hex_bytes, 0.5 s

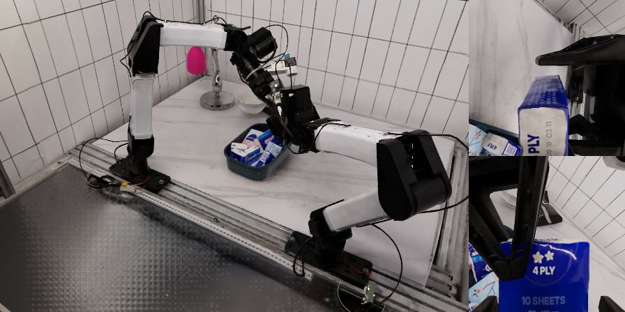R 162 501 873, 7 32 94, 88 -46 9, 75. L 124 486 901, 56 57 -60, -23 -59 -77, 20. Camera 718, 0 59 81, 100 -1 0

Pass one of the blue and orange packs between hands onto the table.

8088027FF80080080026E800800800800800800EA7
